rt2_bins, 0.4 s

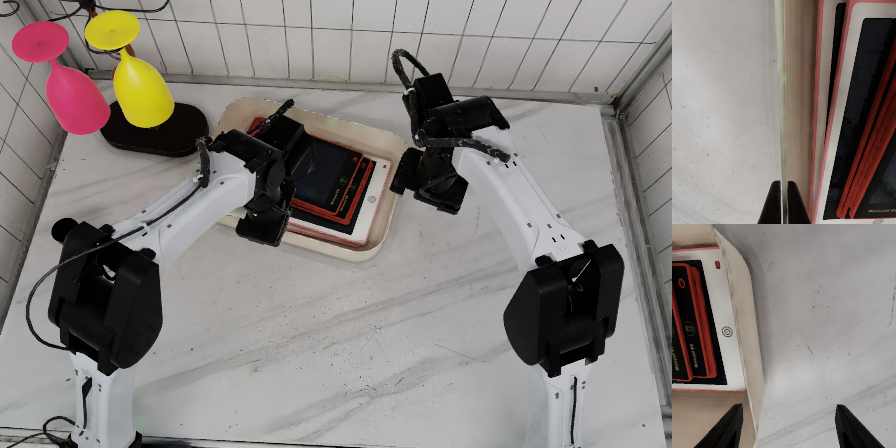R 428 -134 121, 11 5 -99, -30 -95 -8, 61. L 380 114 73, 7 -1 -100, 97 -24 7, 2. Camera 14 -3 877, 43 1 -90, 5 -100 1

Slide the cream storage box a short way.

0 133 144 120 130 132 128 88 106 134 121 125 120 126 255
